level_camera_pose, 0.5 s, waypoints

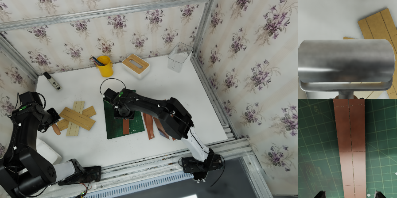R -144 812 360, -12 99 9, 99 12 1, 48. L -501 747 305, -25 94 23, 75 4 66, 22. Camera 877, -1 86 51, 100 1 0
R464703340488599509599512501048 L375687326475594523575504566022

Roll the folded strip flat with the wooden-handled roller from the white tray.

R463701347500599513600499508058 L358681304459587527557501582000
